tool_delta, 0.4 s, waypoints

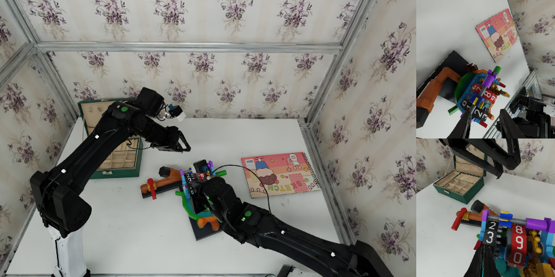R -36 672 382, -54 44 71, 82 12 55, 0. L -71 621 486, 67 74 9, 69 -59 -42, 33. Camera 867, 1 76 65, 100 -2 0

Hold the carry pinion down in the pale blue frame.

R499501500500499500500 L497499532471489525499
